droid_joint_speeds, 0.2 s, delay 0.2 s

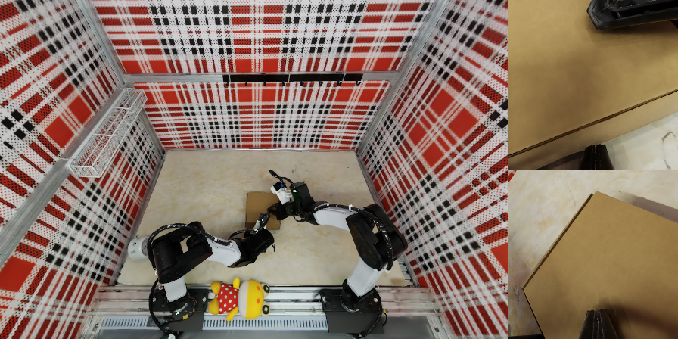R joints 28 101 49 6 -32 9, 332 -35 65, 29 74 -61, 60 -63 -48, 0. L joints -62 103 38 17 -32 -27, 254 9 15, 73 -25 -64, -36 -93 -5, 0. Camera -108 27 882, 63 1 -77, 0 -100 -1

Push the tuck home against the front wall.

[0.00, 0.00, 0.00, 0.00, 0.00, 0.00, 1.00, -0.01, 0.03, 0.04, -0.04, -0.05, -0.02, 1.00]
